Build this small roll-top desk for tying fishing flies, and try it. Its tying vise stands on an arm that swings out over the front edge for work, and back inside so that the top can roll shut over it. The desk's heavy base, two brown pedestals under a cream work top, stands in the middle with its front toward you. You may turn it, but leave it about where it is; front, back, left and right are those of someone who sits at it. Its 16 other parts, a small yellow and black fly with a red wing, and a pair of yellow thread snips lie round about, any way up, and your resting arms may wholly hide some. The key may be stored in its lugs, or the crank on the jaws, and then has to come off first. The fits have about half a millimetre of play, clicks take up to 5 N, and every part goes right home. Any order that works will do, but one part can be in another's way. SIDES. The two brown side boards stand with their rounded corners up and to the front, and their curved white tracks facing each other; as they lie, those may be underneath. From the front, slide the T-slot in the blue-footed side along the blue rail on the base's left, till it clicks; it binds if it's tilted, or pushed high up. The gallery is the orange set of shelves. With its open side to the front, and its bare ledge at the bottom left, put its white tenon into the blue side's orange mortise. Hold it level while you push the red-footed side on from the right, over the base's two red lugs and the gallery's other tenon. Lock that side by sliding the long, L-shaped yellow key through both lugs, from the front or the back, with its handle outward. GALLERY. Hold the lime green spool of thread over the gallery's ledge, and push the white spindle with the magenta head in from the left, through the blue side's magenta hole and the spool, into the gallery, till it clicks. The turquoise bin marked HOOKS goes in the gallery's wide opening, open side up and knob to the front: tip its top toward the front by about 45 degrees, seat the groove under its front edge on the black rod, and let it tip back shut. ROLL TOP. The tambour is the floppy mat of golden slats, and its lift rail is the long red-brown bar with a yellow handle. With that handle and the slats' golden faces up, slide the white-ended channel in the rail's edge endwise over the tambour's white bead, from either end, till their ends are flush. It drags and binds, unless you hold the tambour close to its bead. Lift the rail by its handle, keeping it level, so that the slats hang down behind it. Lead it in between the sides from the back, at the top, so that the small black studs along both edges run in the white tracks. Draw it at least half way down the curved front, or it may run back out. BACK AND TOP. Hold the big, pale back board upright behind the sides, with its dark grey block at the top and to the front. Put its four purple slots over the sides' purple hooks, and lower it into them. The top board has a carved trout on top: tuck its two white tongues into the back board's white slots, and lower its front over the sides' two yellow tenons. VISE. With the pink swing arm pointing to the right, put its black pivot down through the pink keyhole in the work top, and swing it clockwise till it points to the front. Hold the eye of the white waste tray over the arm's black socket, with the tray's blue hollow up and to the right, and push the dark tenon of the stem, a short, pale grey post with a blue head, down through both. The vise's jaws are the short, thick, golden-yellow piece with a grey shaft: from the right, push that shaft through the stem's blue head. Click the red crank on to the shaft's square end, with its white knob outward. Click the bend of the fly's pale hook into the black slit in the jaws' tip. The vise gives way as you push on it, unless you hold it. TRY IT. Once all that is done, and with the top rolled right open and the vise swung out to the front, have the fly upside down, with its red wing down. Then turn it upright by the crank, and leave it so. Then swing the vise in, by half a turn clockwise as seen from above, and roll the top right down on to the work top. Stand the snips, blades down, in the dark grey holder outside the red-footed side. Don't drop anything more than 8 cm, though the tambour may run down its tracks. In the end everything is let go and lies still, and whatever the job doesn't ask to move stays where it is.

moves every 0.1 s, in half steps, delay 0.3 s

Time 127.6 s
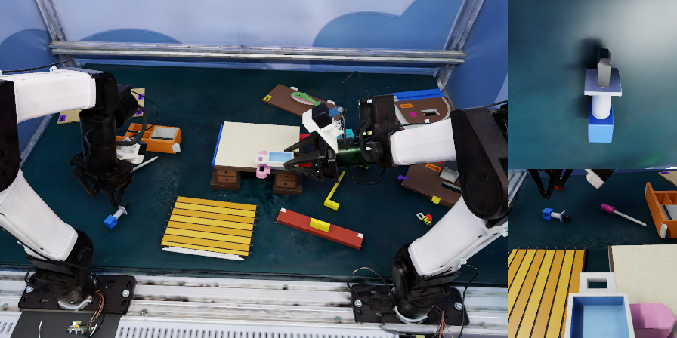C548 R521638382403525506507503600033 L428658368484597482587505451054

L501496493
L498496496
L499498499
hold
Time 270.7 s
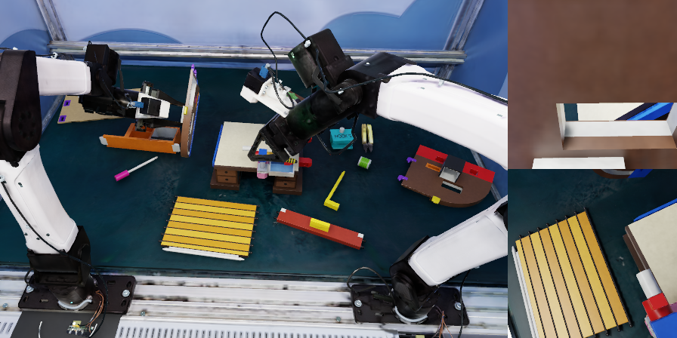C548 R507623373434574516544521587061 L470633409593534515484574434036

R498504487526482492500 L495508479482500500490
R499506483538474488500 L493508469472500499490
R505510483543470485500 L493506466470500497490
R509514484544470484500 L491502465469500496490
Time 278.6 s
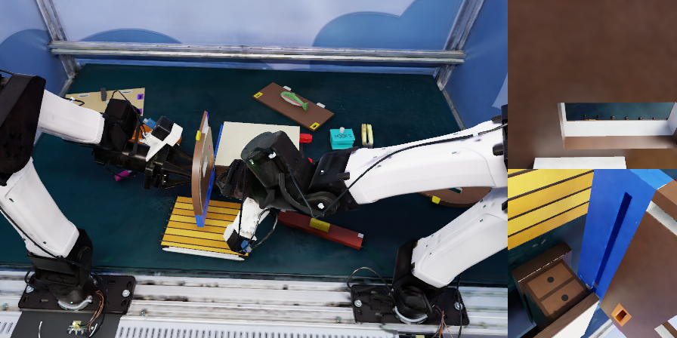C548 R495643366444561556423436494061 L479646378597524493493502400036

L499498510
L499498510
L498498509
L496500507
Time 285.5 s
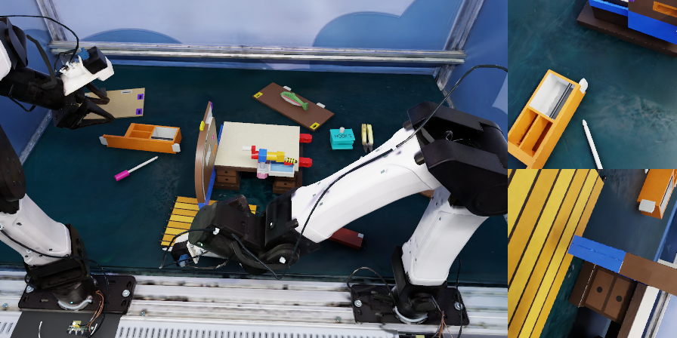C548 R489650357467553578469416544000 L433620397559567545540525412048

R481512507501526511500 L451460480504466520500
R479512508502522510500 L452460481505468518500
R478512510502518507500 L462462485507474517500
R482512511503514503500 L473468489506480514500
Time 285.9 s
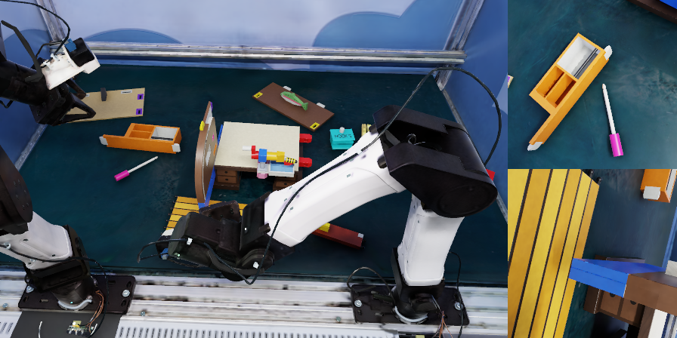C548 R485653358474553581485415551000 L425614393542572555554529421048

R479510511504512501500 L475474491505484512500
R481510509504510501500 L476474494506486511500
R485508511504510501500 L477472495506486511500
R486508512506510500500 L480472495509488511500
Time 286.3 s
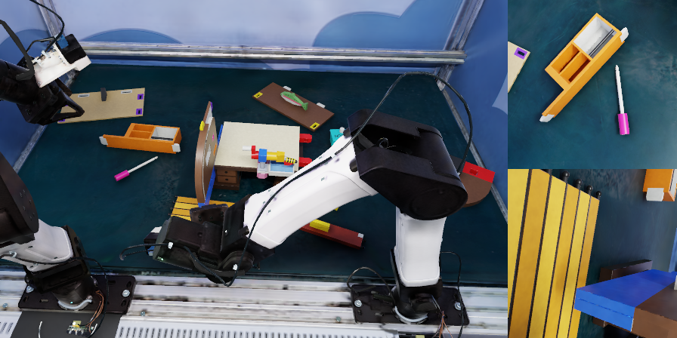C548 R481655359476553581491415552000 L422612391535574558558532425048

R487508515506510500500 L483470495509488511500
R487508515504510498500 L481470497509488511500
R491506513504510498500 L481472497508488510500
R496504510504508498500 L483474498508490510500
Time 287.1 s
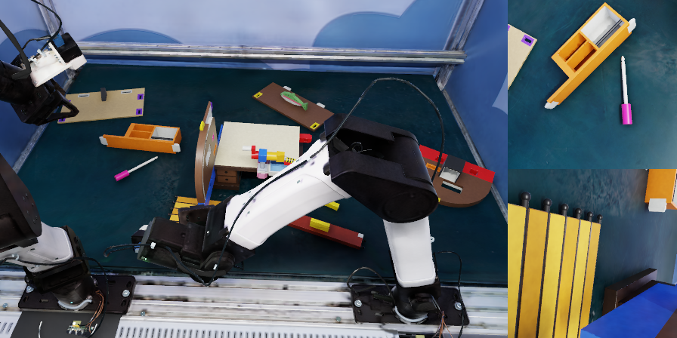C548 R476657360477553582495416553000 L420611390530575559561532428048

R503502506506506497500 L489480501507494507500
R503500506 L493486502506496505500
R503498503 L494494503
L496498504
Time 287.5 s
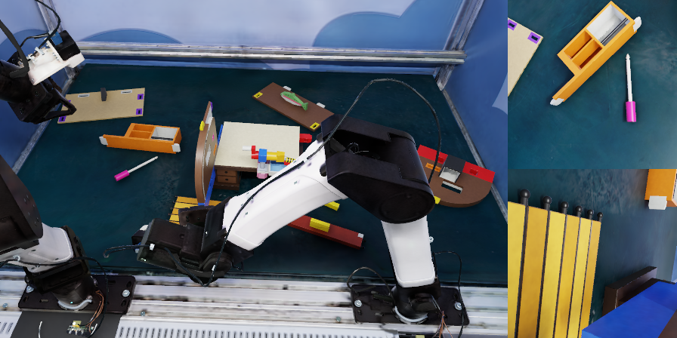C548 R476658360479552583495415552000 L418608389527574562562536430048

L497500503
hold
hold
hold
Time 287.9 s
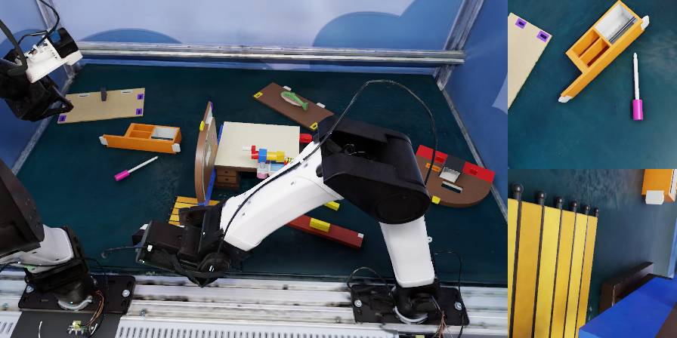C548 R476657361481551584495414551000 L418607389525574563563537431048

hold
R499500510
R501500520
R501498525
R501498523
R502496515
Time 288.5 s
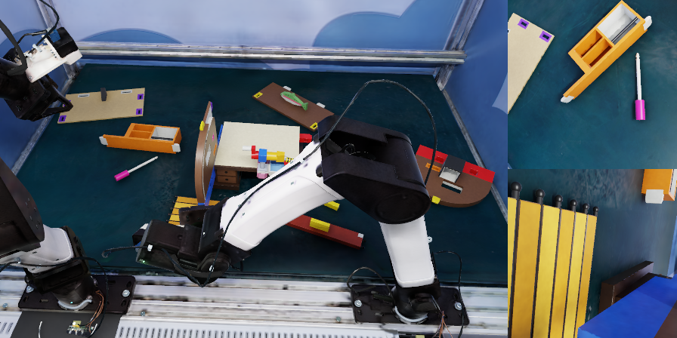C548 R477657362481551584495414551000 L418607390525573563563538432048

R505494515
R508494524
R510492533
R509492543
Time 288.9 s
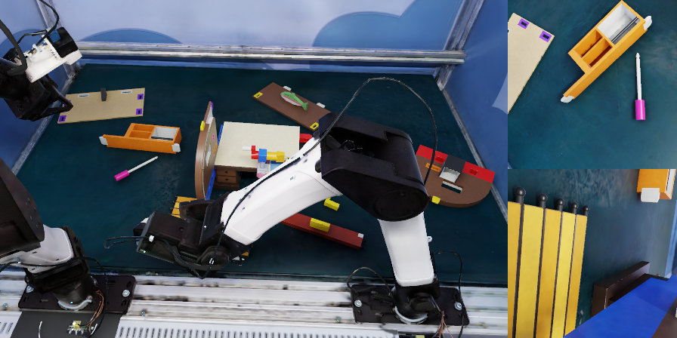C548 R476657364481550584494414550000 L418607390525573563563538432048

R510492552
R513492557
R517492561500506503500
R523492564501506501500
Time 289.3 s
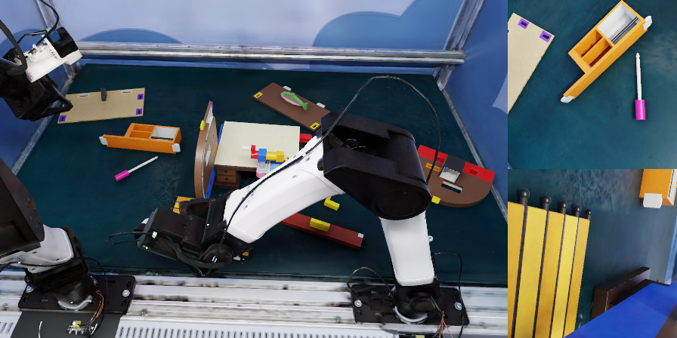C548 R476657365479552583492414551000 L418607390525573563563538432048

R528492568503508500500
R532492569506508500500
R532492566506508497500
R524492554504504498500
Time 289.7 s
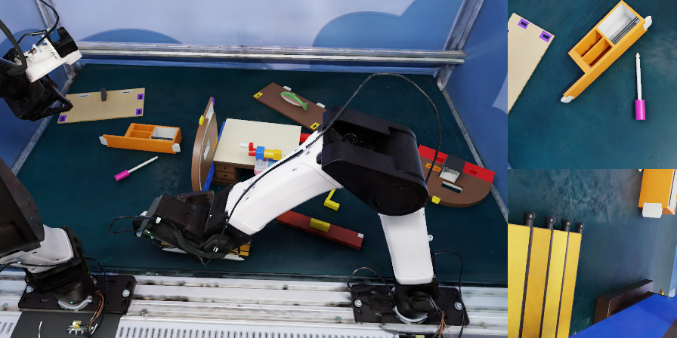C548 R474657369477553581494416553000 L418607390525573563563538432048

R507490534
R500490527503494503500
R498494526500494503500
R499496528500494503500
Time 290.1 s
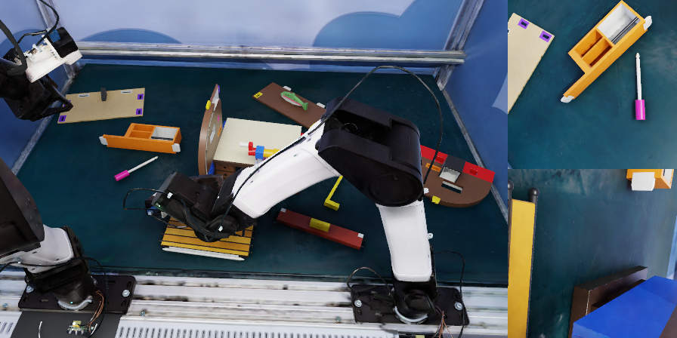C548 R479657380483552584495415552000 L418607390525573563563538432048

R497498527499494504500
R494502524499492504500
R493504520499492504500
R491506516497492503500
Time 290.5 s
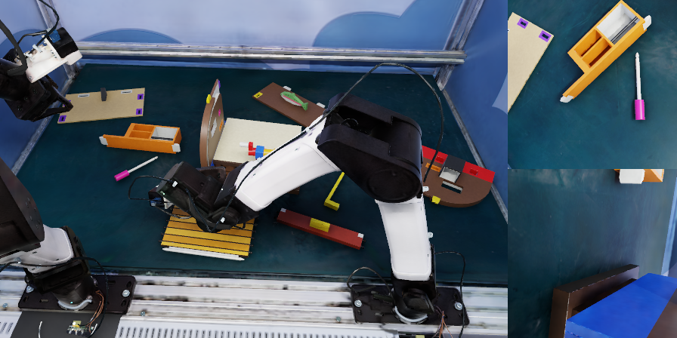C548 R480656385484551585495414551000 L418607390525573563563538432048

R492510515499492501500
R491512516499492501500
R491512516499492501500
R491510513497492503500
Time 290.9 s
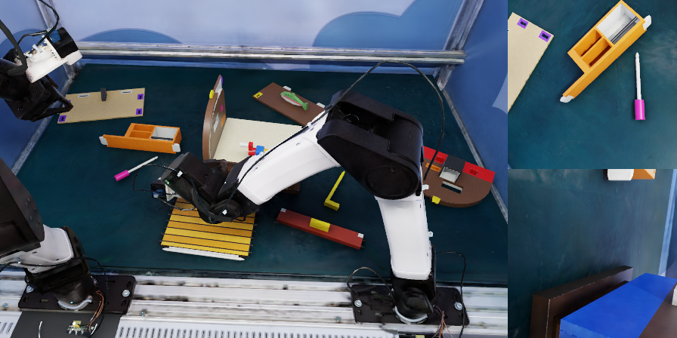C548 R480656389484550585496414551000 L418607390525573563563538432048

R489506506497492503500
R489506501497492503500
R489504501497494503500
R489504501497494503500
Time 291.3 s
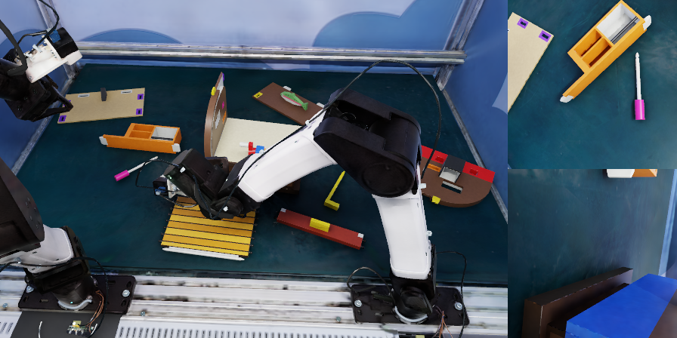C548 R481657391484551585495414550000 L418607390525573563563538432048

R489504501497494503500
R489504501499494504500
R492502500
R494500500
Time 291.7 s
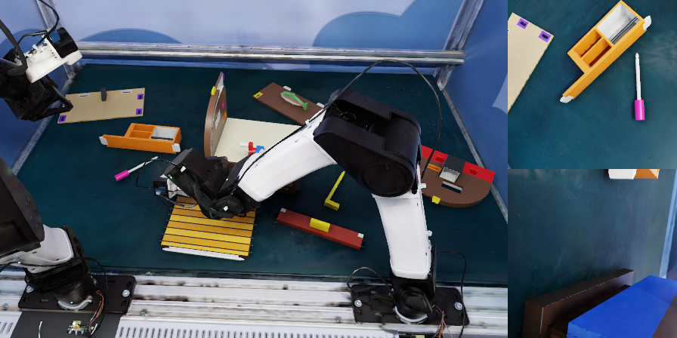C548 R480657391483551584495414551000 L418607390525573563563538432048

R501502499
R504504498
R506504497
R506504497
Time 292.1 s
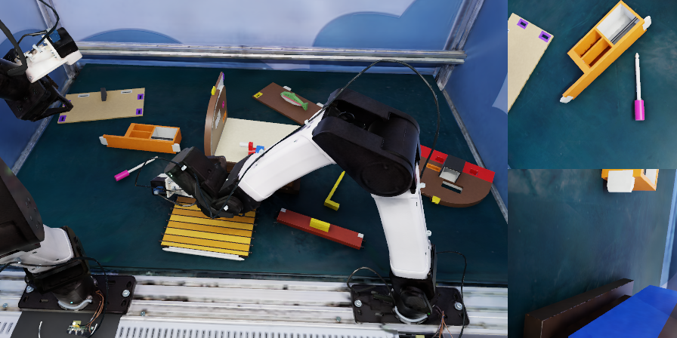C548 R478657391480551584496414551000 L418607390525573563563537432048

R506504497
R504504498
R504502498
hold
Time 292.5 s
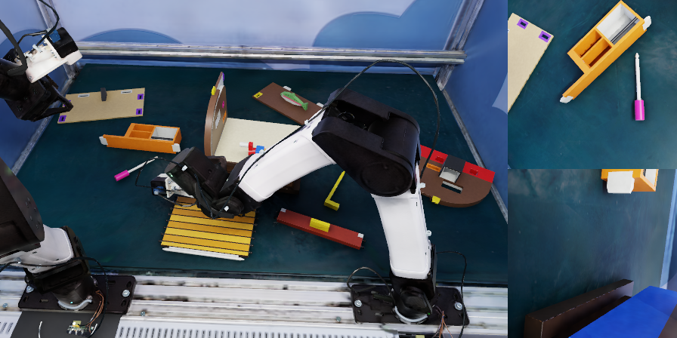C548 R478657391480551584496414551000 L418607390525573563563537432048

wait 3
R500498508500504500500
R499498516500506500500
R498498520500508500500
R496496526500510500500
R496492529501512501500
R497490533502514504500
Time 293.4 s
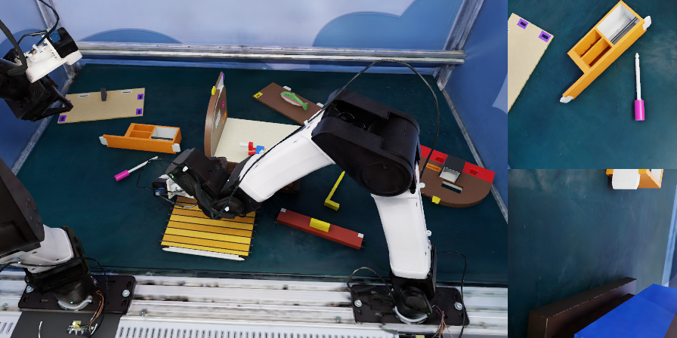C548 R479658391480552583495414552000 L418607390525573563563537432048

R499488528502514504500
R500488524503512503500
R500488524504510504500
R500488524504510504500
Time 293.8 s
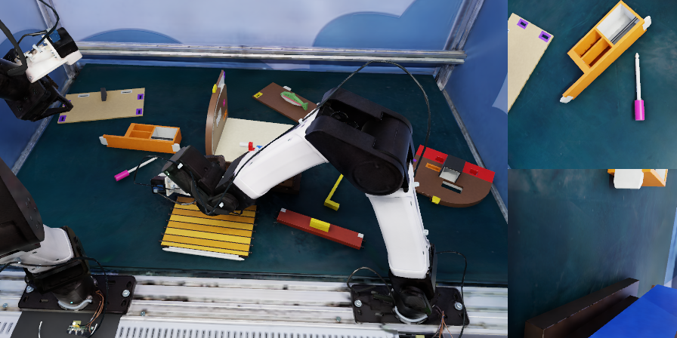C548 R478659393483553583495415553000 L418607390525573563563537432048

R500488524506510505500
R500488524506510505500
R501488523506508505500
R501488523505508507500
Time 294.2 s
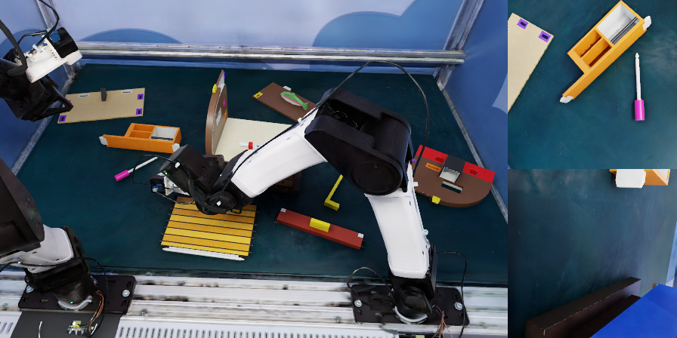C548 R478659393484553583495416553000 L418607390525573563563537432048

R501488523505508507500
R501488523505506507500
R501488523505506507500
R501488523506506505500
R500488521506506505500
R502488521503506506500
R501488520503506506500
R501488520503506506500
R497488500503506506500 L505508510497506503529
R495488479503506506500 L510518522493512505530
R492488461503506506500 L513526531489518506516
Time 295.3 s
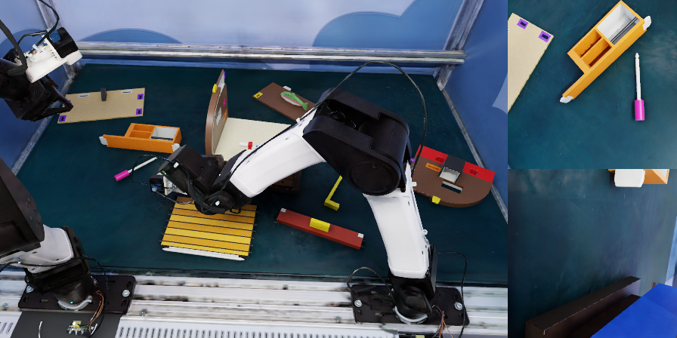C548 R478659394485553583495415553000 L418607390525573563563537432048

R489488441503504503500 L510530539489520509500
R484470431498504514500 L505526539491518513500
R478452423491504525500 L503518541494518516500
R483428436488508537500 L502514542497520516500
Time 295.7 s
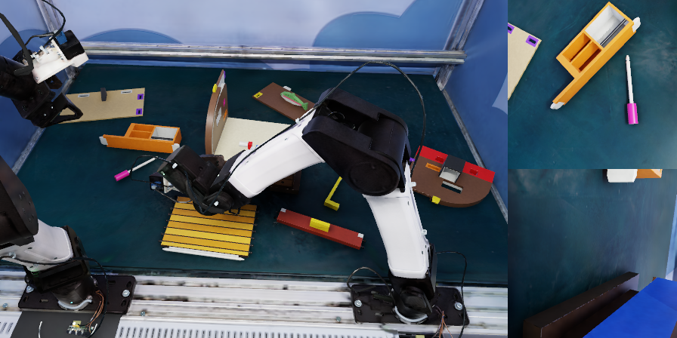C548 R479658393487552585500415552000 L420611392530576558559533426078

R485402448484512548500 L501514544497520516500
R491388457483512552500 L502516542495520514500
R492392455480512555500 L505516542494520516500
R497406449476508551500 L505518542494520516500
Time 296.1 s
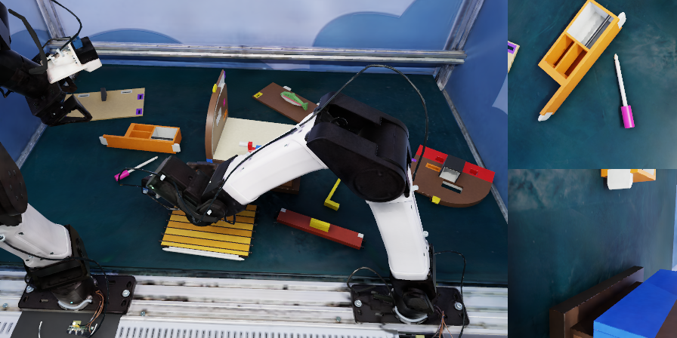C548 R476654386486552584511416554000 L422616396533580550550529419078

R500414446474506549500 L506518541494520516500
R501416445473506548500 L505520539492520515500
R504414445471506550500 L508520539492520515500
R510412444471506550500 L506522538492520515500
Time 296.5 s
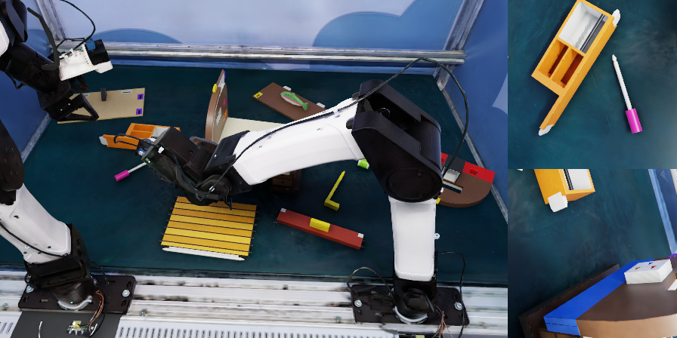C548 R476638385481551584539426554000 L424620402535584542541527413078

R517412445471506550500 L509524535491522513500
R523414445470506548500 L507526534489522515500
R524416444469506550500 L507526534488522513500
R530418443467506548500 L510526531488522513500
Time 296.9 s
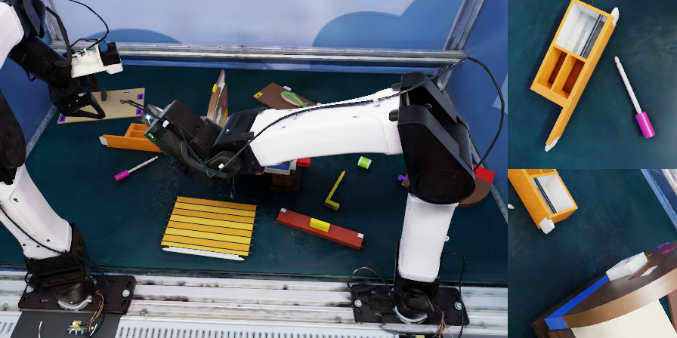C548 R478625383475553581560443556000 L426624408535587535531525408078

R533420443467508548500 L510526531488522513500
R540422441467508546500 L510528528488522513500
R542426441467508546500 L510528528486522512500
R549430439465506544500 L510530528485522513500
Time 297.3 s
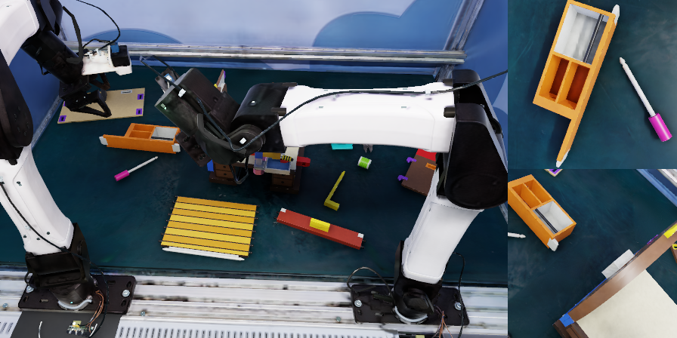C548 R483611379467555577578469555000 L428629414535590526519521404078

R551432438464506546500 L511530526485522513500
R556434438464506546500 L513532525485522513500
R559436438463508544500 L510532522484522512500
R565442437462508542500 L508530521484522512500
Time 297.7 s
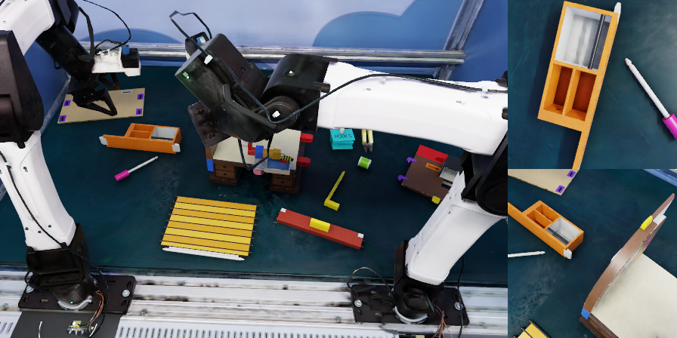C548 R488600375462555574586492551000 L429632419535592519510517402078

R568444437462508542500 L507528517484520512500
R573452437461508540500 L508526510486518512500
R576456437459508539500 L509524505486516512500
R578460438459506539500 L507520501486514509500
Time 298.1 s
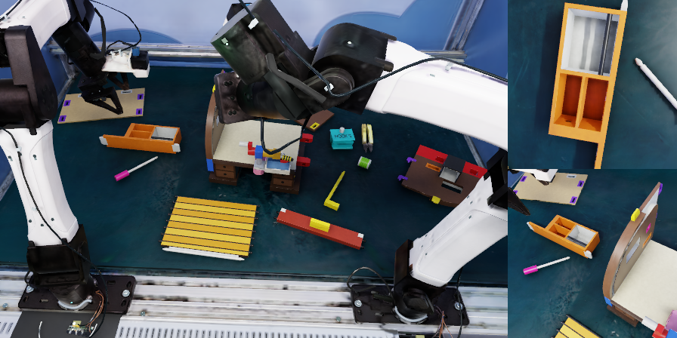C548 R497589370454555570588519543000 L431636425533594512500513401078

R573468440462504533500 L506518503488512508500
R560482446467502524500 L504518498488510508500
R548488449471500520500 L503516497489510509500
R540496453474498517500 L504514496490508508500
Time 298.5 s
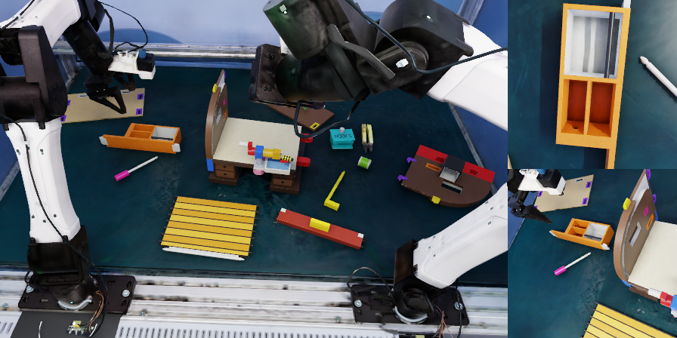C548 R508580365448554566585544530000 L432639427531595507493510401078

R537498456477496514500 L504514496490508508500
R535496459481494512500 L503514494490508508500
R529494462485494511500 L503514494492506506500
R527498465486492509500 L503514494492506506500
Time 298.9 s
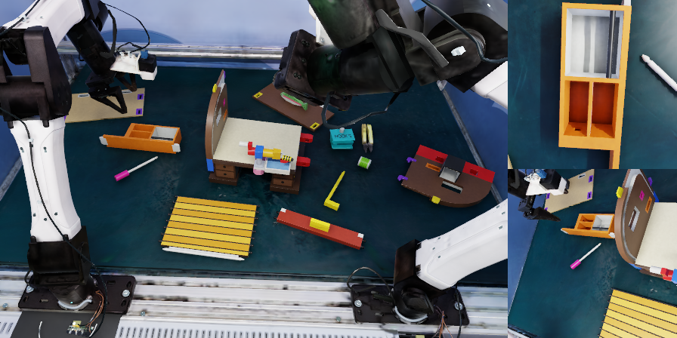C548 R515577362445555563580557520000 L433640428530595505491508401078

R522498466486492506500 L504514496492506506500
R522498466486492506500 L504514496490506508500
R524496465488492508500 L503514497492506506500
R522500466489492506500 L501510496493504505500
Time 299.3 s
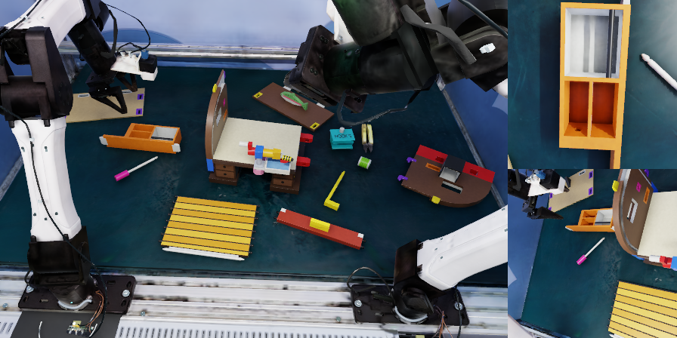C548 R518576360444555562577562514000 L433640428530595504489507401078

R520500469492490503500 L500508497494504503500
R516502471493490502500 L500506497494502503500
R511504473494488500500 L500506497494502503500
R509504473494488500500 L500506494494502503500
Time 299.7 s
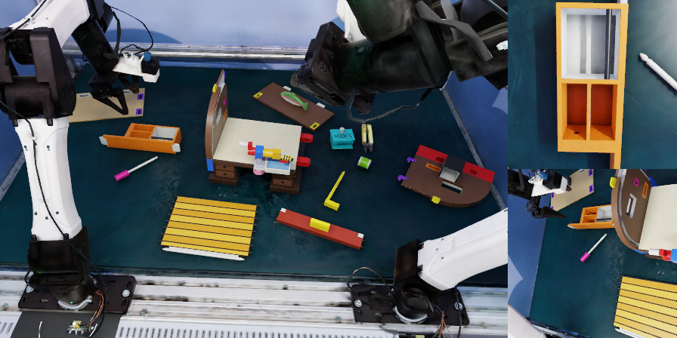C548 R520575359443555561575566511000 L433641428529596502487505401078

R509502473494488500500 L500508494494502503500
R509502475494488500500 L501506496
R507502477497490500500 L501504499
R503500484499492501500
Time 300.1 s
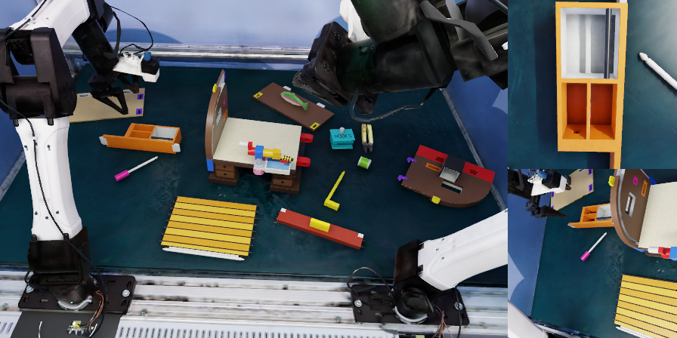C548 R521575358443556560575566510000 L433641428528596501487505401078

R501502490
R496504496
R496506499
R496506502
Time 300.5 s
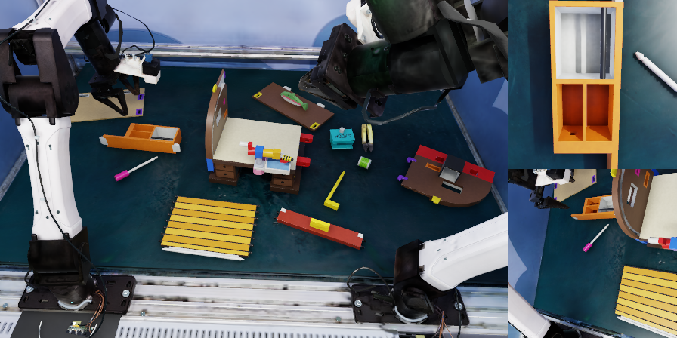C548 R522575356440556558573567512000 L433642428527596499486503401078

R497506500
R499504501
R497506503
R497504503
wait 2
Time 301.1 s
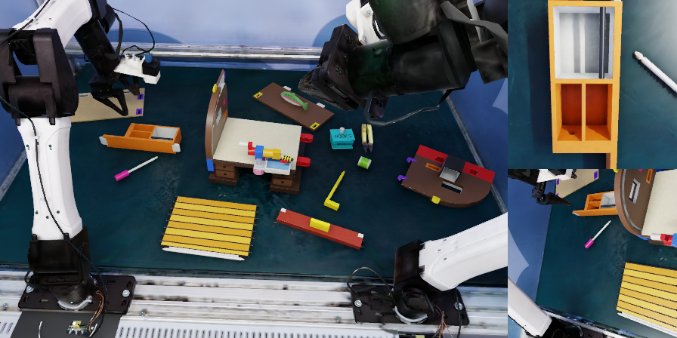C548 R522575355439556556573567512000 L433642428527596499486503401078

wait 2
L506524500
L511546499
L517566496
L520566502
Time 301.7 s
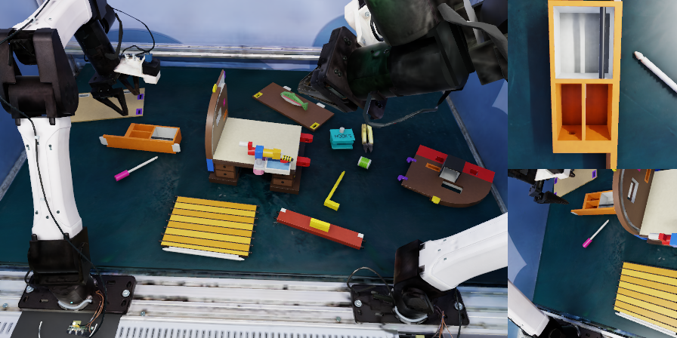C548 R522576355440556556574566513000 L433642428527596499486503401078

L519560509510498501500
L518552513513498501500
L512530514513496501500
L509520517513496501500
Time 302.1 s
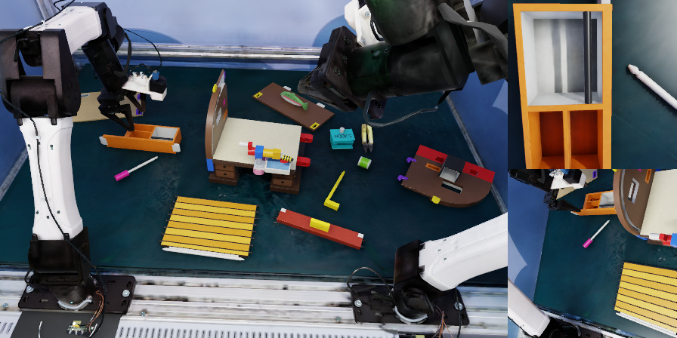C548 R522575355439556556574567513000 L436655426527596493484498401078

L508518515511494499500
L506514508508494500500
L507516504506496500500
L509514505506496500500
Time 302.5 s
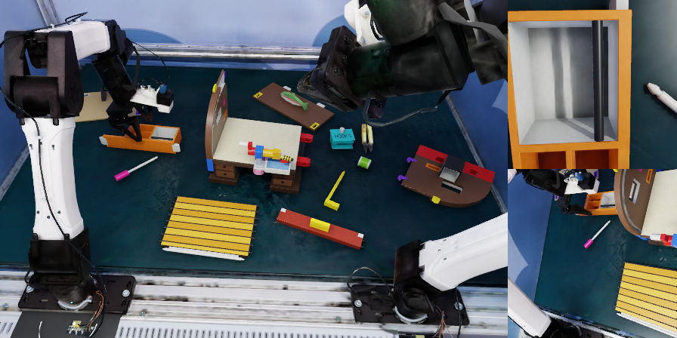C548 R522575355439556556573567513000 L438661426527596495484500401078

L509514502506496500500
L506510500
L506510500
L504510501
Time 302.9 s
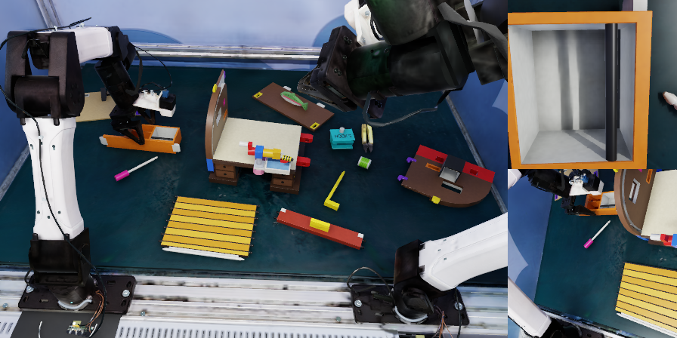C548 R522575355439556557573567513000 L439665427527596497484502401078

L506514500
L507516498
L506512497
L503506497
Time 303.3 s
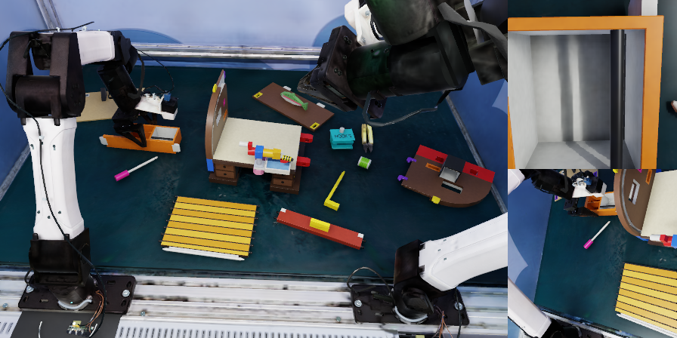C548 R522575355439556557573567513000 L439667427527596498484503401078

L503504497
L503502497
L501502496
L501502496
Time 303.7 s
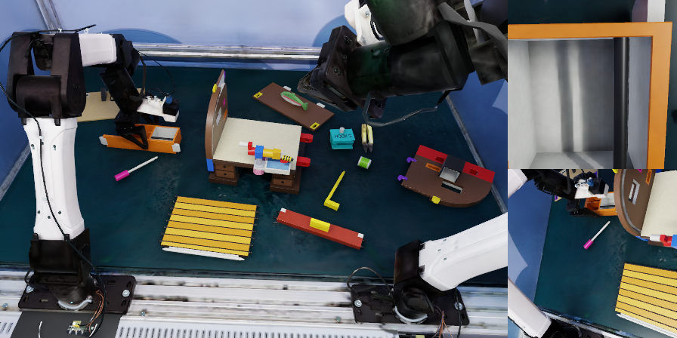C548 R522575355439556557573567513000 L440668427527596499484503401078

hold
L501496501
L501494501
L501492501
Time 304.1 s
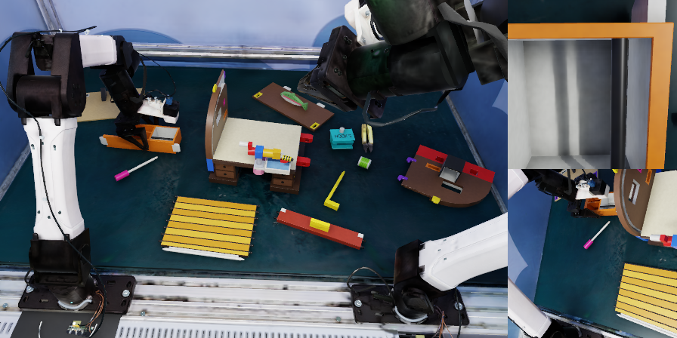C548 R522575355439556557573567513000 L440669427527596498485502401078

L500492500
L500492500
L500492500
L500492500500500500460
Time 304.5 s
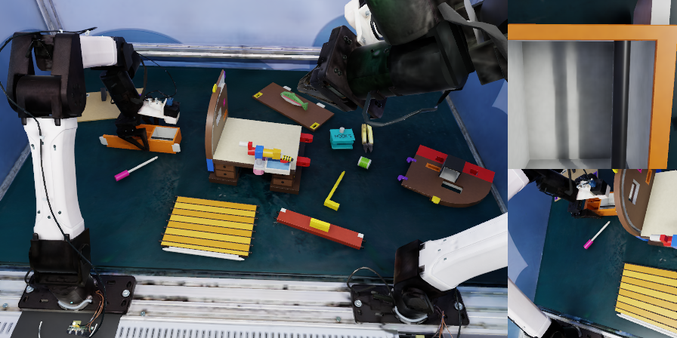C548 R522575355439556557573567513000 L440670427527596498486502401078

L500494503500500500460
L500496500500500500460
L500496500500500500460
L500498500500500500460
